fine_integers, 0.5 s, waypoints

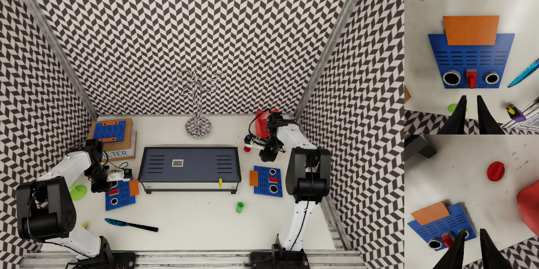R 407 -319 74, 11 4 -99, 87 -48 8, 27. L 267 358 67, 0 3 -100, -96 -28 0, 16. Camera -119 -37 889, 63 0 -78, 0 -100 -1
40749,-31927,7439,26789,15875,1826,2666,26677,35784,6661,-24976,18675,350,1605

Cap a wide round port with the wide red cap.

48842,-26732,7212,30024,11124,4312,2748,26687,35793,6679,-24964,18668,342,1502
